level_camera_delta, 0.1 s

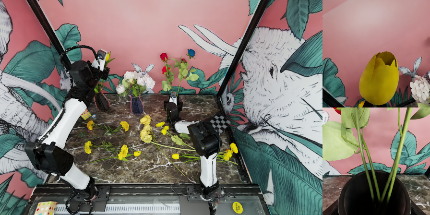R 100 706 647, 16 14 98, 99 -7 -15, 78. L -285 402 633, 14 -5 99, 88 47 -10, 3. Camera 882, 1 77 63, 100 -2 0

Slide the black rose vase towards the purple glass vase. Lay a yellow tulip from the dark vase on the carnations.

R451473507509496505493 L513480477505502507497
